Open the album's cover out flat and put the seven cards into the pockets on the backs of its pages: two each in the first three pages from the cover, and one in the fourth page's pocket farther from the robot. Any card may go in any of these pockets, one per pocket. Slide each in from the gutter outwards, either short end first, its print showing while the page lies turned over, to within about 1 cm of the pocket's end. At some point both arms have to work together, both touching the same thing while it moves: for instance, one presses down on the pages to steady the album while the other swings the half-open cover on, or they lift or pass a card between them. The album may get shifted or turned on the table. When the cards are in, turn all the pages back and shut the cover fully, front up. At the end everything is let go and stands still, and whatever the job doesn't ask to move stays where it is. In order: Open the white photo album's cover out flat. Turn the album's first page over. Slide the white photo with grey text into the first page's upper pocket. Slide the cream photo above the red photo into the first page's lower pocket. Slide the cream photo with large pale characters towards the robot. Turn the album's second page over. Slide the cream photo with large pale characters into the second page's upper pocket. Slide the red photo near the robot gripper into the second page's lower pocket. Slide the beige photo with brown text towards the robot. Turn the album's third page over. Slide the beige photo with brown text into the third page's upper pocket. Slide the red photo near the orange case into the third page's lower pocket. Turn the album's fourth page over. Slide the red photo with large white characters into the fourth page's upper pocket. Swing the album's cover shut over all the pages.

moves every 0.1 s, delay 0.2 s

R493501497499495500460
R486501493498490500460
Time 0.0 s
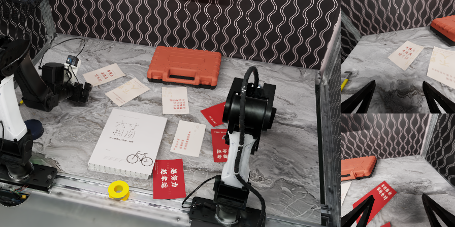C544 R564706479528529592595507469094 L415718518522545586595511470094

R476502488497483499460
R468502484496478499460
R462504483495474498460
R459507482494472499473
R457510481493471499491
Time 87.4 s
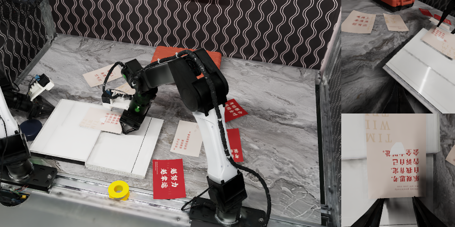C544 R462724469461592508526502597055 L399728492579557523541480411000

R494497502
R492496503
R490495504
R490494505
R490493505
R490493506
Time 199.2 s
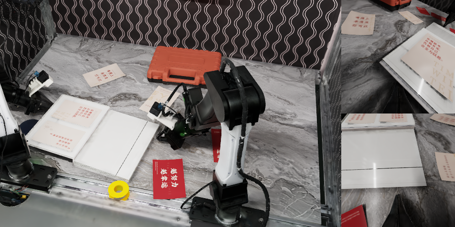C544 R487727459430567527537501593000 L397728496581557517534480408000

R494508495
R495506495
R497503495
R500502496
R500502495
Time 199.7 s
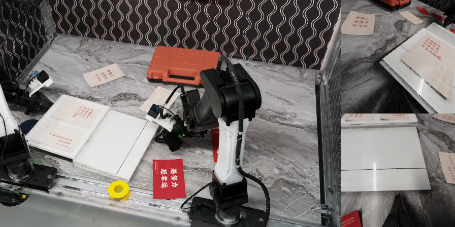C544 R486728459430566526535501594000 L397728496581557517534480408000

R500502494
R501503494
R501503494
R501503494
R500501496
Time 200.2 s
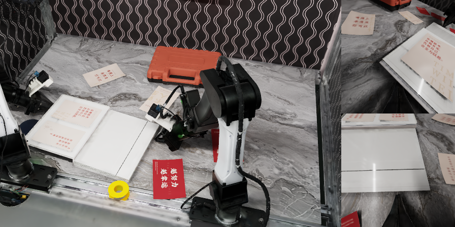C544 R486729459430566526536501593000 L397728496581557517534480408000

R500500498
R499499499
hold
hold
hold
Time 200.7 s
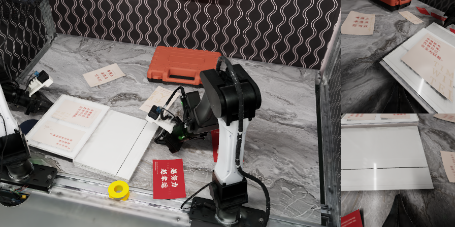C544 R486729458429566526535502594000 L397728496581557517534480408000

R498500501
R496500502
R494500502
R492500503
R492499505
R492498507
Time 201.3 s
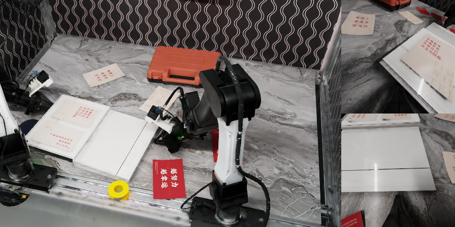C544 R484729457428566524535503594000 L397728496581557517534480408000

R494497509
R495495510503501500500
R497494510504502502500
R498492509505501504500
R498491508507501510500
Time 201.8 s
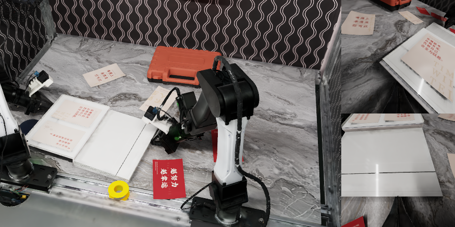C544 R482729457428565524534504594000 L397728496581557517534480408000

R498489508509501517500
R496486507511500523500
R496482508512500526500
R493474510513500522500
R492467511513500518500
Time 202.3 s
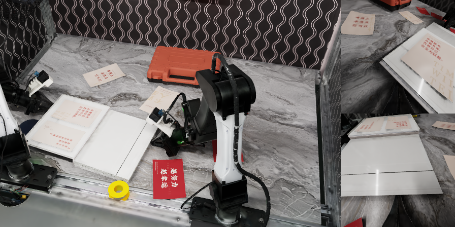C544 R483730457418551527535506593000 L397728496581557517534480408000

R492460512511499510500
R494460510507500504500
R492453512506500499500
R489449513504500496500
R483450514500500491500
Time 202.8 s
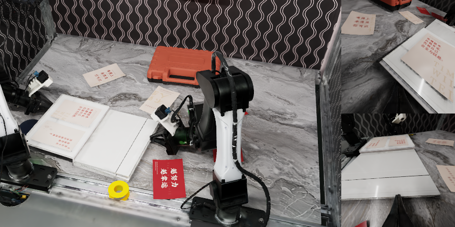C544 R481720458413539531535505594000 L396728496580557518534480408000

R482459510494502486500
R478464510491503482500
R475466510490504481500
R474471511491505482500
R476476511492505484500
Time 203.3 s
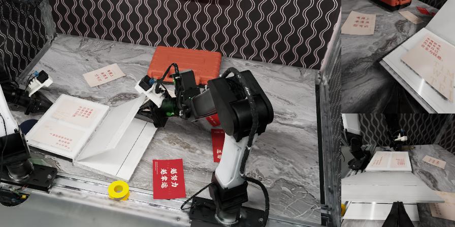C544 R469696464415545528531500595000 L396728496580557518534480408000

R482486510493506487500
R487494510493506489500
R496502507495506492500
R501503506497505494500
R503501505499504496500
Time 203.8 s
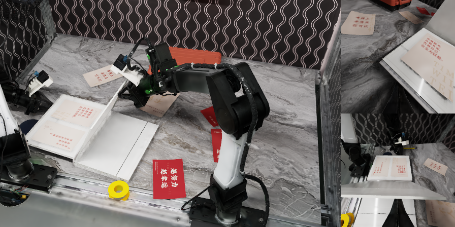C544 R459687467421556525532502595000 L397728496580557517534480408000

R502498506500503497500
R501496507502503498500
R500495508502503498500
R500495506502502499500
R500496504
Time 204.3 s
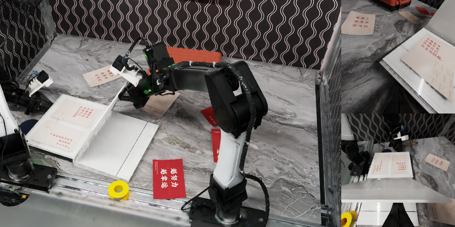C544 R460688467423559526534503594000 L397728496581557517534480408000

hold
hold
hold
hold
hold
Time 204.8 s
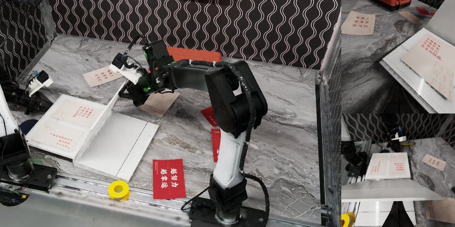C544 R460688468424559527535502594000 L397728496581557517534480408000

R493497503501500500540
R486494505501500500540
R474490510500500500540
R468487513500500500540
R476491511499501500540
R475496511499502500529
R472502512498502499512
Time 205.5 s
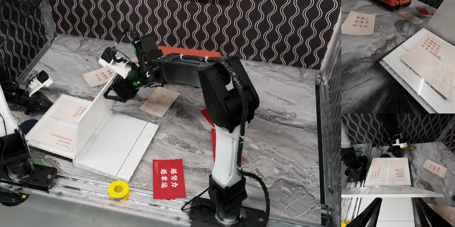C544 R449683472423558527533500594081 L397728496581557517534480408000

R464502515498502499505
R461507515
R463510515
R468512514
R469518515
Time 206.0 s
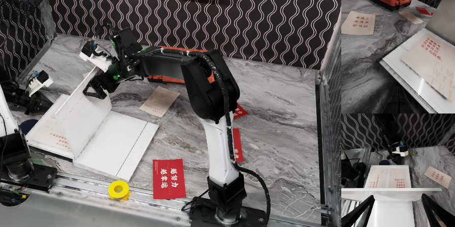C544 R435684477423559526533501594092 L397728496581557517534480408000

R469521515
R474519513
R477523512
R479525512
R483525513502504502500
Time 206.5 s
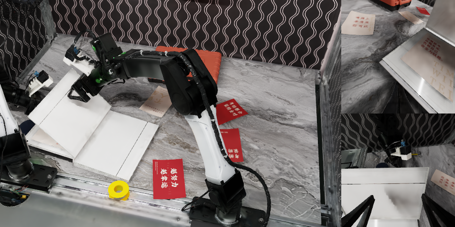C544 R423693481425561525534503594092 L397728496581557517534480408000

R487525513502506501500
R503515511500513500500
R516506511499520499500
R527503510498525498500
R534498508497527497500
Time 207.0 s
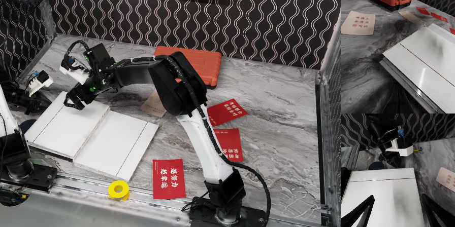C544 R420703484429563531542503591092 L397728496581557517534480408000

R534487509499528499500
R535482510499529499500
R537487508498529499500
R539495507496529497500
R541501505495529497500
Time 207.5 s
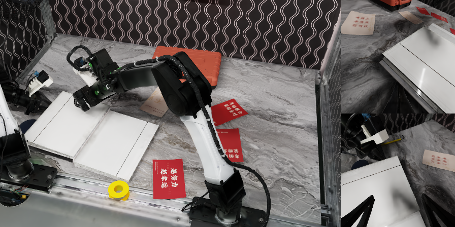C544 R431704487445568548568504573092 L397728496581557517534480408000

R542502505494529497500
R543502503494530497500
R543501504495530498500
R544501505495530498500
R545502505495530498500
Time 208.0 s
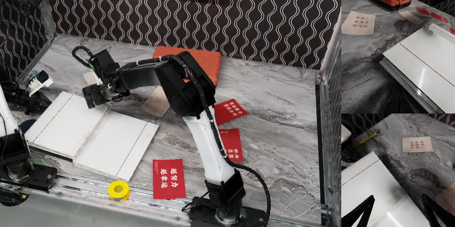C544 R443707488466575557588505546092 L397728496581557517534480408000

R546502505495530498500
R546502506495531499500
R547503508495531500500
R546503509495531500500
R545507509495531500500
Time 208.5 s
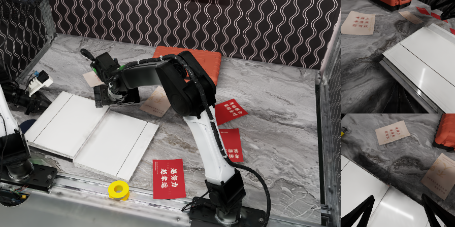C544 R455711489487581557599506515092 L397728496581557517534480408000

R544511507495531499500
R544519506494530499500
R545524504493530499500
R536519502494522498500
R533515502495520498500
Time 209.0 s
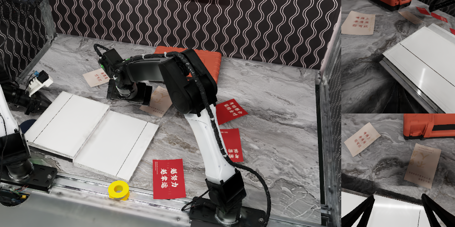C544 R468714492503585553598509480092 L397728496581557517534480408000

R529512502496518498500
R528512502497518498500
R526513501497515497500
R523514500497512497500
R519513500498508497500
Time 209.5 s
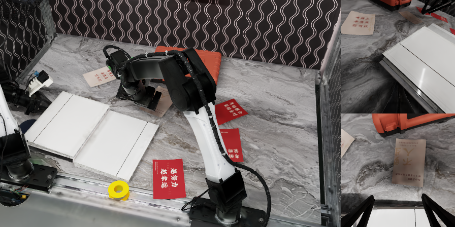C544 R475718493512588547591509460092 L397728496581557517534480408000

R517512501499507496500
R516513500499506496500
R515515500499506496500
R516515500499505496500
R516513501499505496500
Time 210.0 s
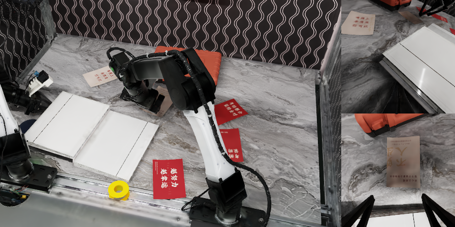C544 R477721493514588545589509454093 L397728496581557517534480408000

R515511500499504496500
R515510499499503496500
R513509498499503496500
R513508498499502496500
R514508498499502495500
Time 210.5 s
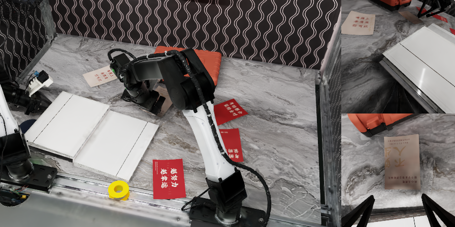C544 R477722494514588544588510453093 L397728496581557517534480408000

R513508498499502496500
R509506498499501496500
R505503499
hold
hold
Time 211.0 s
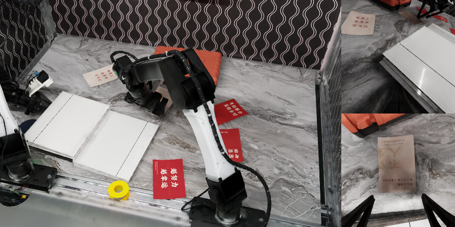C544 R481724494518588543587506451093 L397728496581557517534480408000

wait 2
R500503499
R500506500
R500509500
R500511500500501500500
R500509501
R499508502
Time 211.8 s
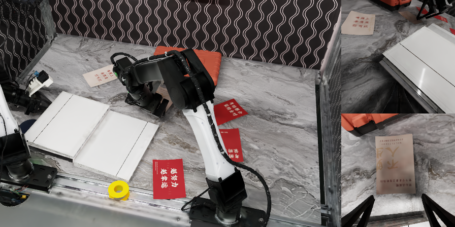C544 R481726493520588543587505451093 L397728496581557517534480408000

R499508502
R499507502
R499507501
R499505502
R499504502
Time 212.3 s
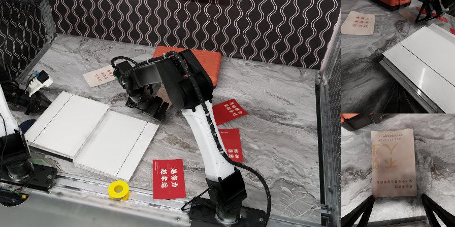C544 R481729493520588542587504451093 L397728496581557517534480408000

R499504502
R500505501
R500505501
R500506501
R500500500500500500500
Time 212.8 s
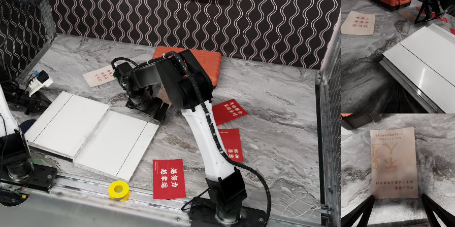C544 R481730493520588543587505450093 L397728496581557517534480408000

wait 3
R498500502
R495500503500501502500
R493499504
R492499505
R491499505
R491499505
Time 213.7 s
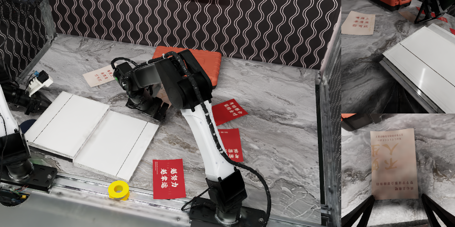C544 R481730494521588543587504450093 L397728496581557517534480408000

R491499504500502502500
R491500504500503502500
R491500504499504501500
R491500502499504501500
R492501501499503500500
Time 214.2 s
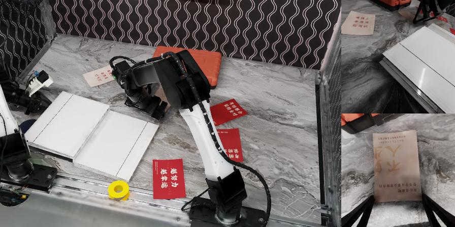C544 R480730496522588543585504448093 L397728496581557517534480408000

R493501499498502499500
R492502499498502499500
R491502499498502499500
R491502499498502499500
R491503499498502499500
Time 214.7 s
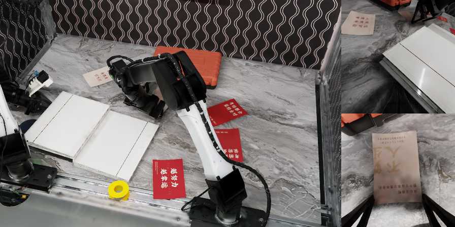C544 R479730497526588541584501445093 L397728496581557517534480408000

R492504498
R493505497498502499500
R495506496497501499500
R495507496497501499500
R497507495497500499500
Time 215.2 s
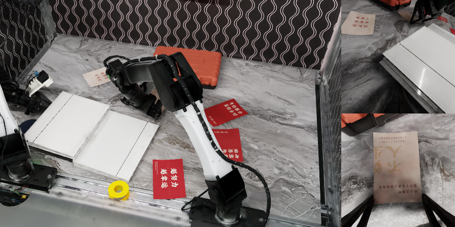C544 R478730498528587540582500443093 L397728496581557517534480408000

R497507494497500499500
R497507494497500499500
R497507494497500499500
R497507494497500499500
R498507494497499500500
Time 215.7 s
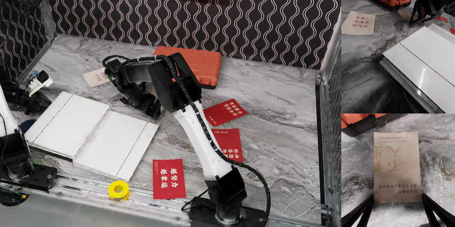C544 R477730498529587540581500442093 L397728496581557517534480408000

R498507495497499500500
R498507495497499500500
R498507495497499500500
R498507495497499500495
R498507495497499500495
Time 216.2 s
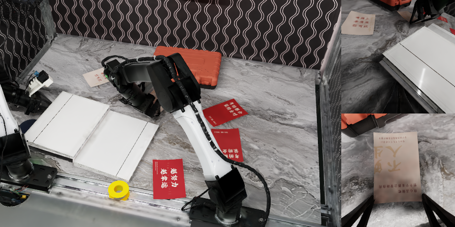C544 R477730498530587540581499441093 L397728496581557517534480408000

R499507495497499500495
R499507495497499501495
R499507495497499501495
R500508494496499501495
R501508495496500501495
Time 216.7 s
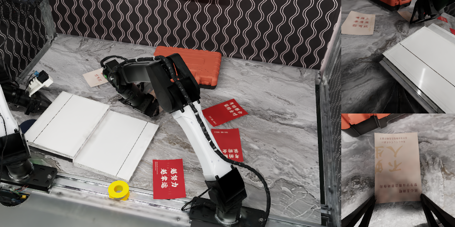C544 R477730498530586541582499442086 L397728496581557517534480408000

R501507495497500501495
R502507495497500501500
R502507495497500501500
R503507495497500501500
R502507495497500501500
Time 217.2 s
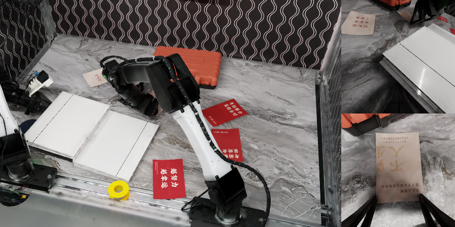C544 R476730498529586541582499443081 L397728496581557517534480408000

R502507495497501501500
R503507495497501501500
R503507495497501501500
R503507495497501501500
R503507495497501501500
R502507495497501501500
R503507495497501501500
R503507495497501501500
R503507495497501501512
R503507495497501501512
R503507494496501500508
R504507494496501500500
R505507494496501500500
R505507494496501500500
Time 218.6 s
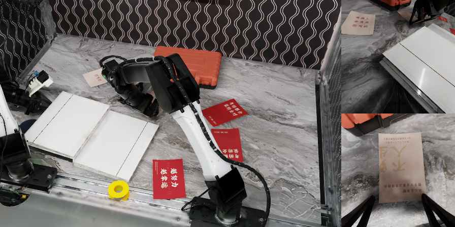C544 R476730499529586541582500443092 L397728496581557517534480408000

R504507494496501500500
R505507494496501500500
R505507494496501500500
R505507494496501500500
R505507494496501500500
R505507494496501500500
R505507494496501500500
R505507494496501500500
R505504494496501500500
R505500495496501500500
R505496495496501500500
R505492495496501500500
R503486496497501501500
R503481497
R503481499
R503482501
R503482503
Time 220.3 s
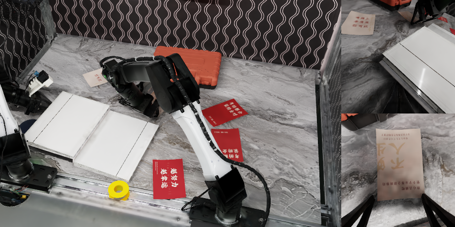C544 R476730496529589536582497443093 L397728496581557517534480408000

R502482505
R502482505
R502482505
R501483506504500501500
R499484507504500501500
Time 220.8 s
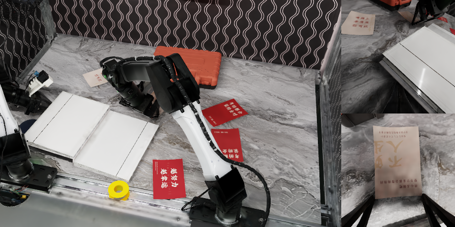C544 R477730495530589534582495443093 L397728496581557517534480408000

R498484507505500501500
R498484507505500502500
R498486507505500502500
R499489506504500501500
R499495505
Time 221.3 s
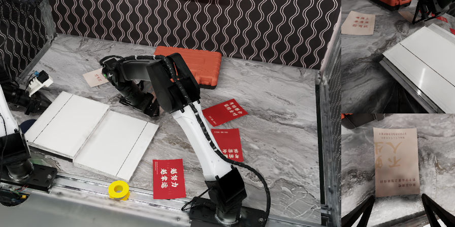C544 R476727495529589535582496443093 L397728496581557517534480408000

R500501503
R500502502
R500502502
R500503501
R500503500
